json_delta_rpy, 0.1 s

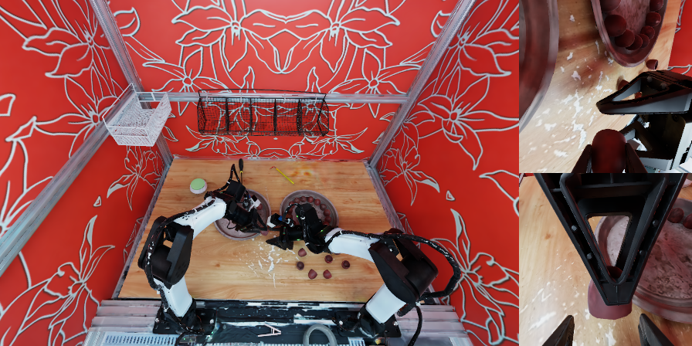R 274 17 80, 15 85 -51, 98 -19 -4, 51. L 286 50 107, -12 -75 -65, -8 -64 76, 28. Camera -92 60 861, 66 0 -75, 1 -100 1

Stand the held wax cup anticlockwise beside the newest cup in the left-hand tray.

{"right": {"position": {"x": -2.3, "y": -2.6, "z": 2.6}, "rotation": {"roll": -1.6, "pitch": 0.4, "yaw": 0.0}, "grip": 0.54}, "left": {"position": {"x": 1.4, "y": 3.2, "z": 3.7}, "rotation": {"roll": 1.3, "pitch": 0.0, "yaw": 1.1}, "grip": 0.24}}
